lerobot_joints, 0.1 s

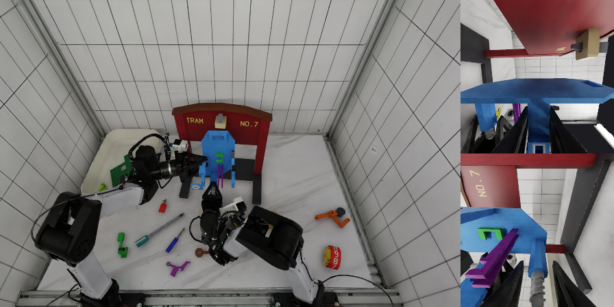R joints 60 118 46 76 62 87, 342 -7 138, 100 -2 3, 3 -1 -100, 42. L joints -19 101 56 44 56 -87, 385 24 237, 26 -97 -1, -3 -2 100, 28. Camera -120 -62 880, 64 0 -76, 0 -100 0
{"right_j1.pos": 60.0, "right_j2.pos": 118.0, "right_j3.pos": 45.7, "right_j4.pos": 75.7, "right_j5.pos": 61.5, "right_j6.pos": 86.6, "right_grip.pos": 45, "left_j1.pos": -19.4, "left_j2.pos": 101.0, "left_j3.pos": 56.3, "left_j4.pos": 43.6, "left_j5.pos": 55.8, "left_j6.pos": -87.0, "left_grip.pos": 30}

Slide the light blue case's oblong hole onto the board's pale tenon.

{"right_j1.pos": 59.3, "right_j2.pos": 118.6, "right_j3.pos": 47.0, "right_j4.pos": 75.3, "right_j5.pos": 60.3, "right_j6.pos": 87.3, "right_grip.pos": 45, "left_j1.pos": -19.3, "left_j2.pos": 100.8, "left_j3.pos": 56.2, "left_j4.pos": 43.5, "left_j5.pos": 55.5, "left_j6.pos": -86.9, "left_grip.pos": 0}
